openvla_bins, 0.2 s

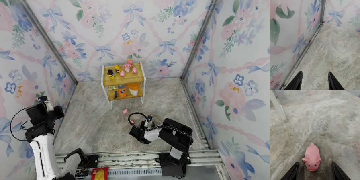R 115 258 890, 33 -33 88, 93 26 -25, 56. L -491 124 703, -34 -21 92, 90 -37 24, 48. Camera 892, -3 -62 -78

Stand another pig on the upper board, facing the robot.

129 126 131 128 127 128 148 128 128 128 128 128 128 135
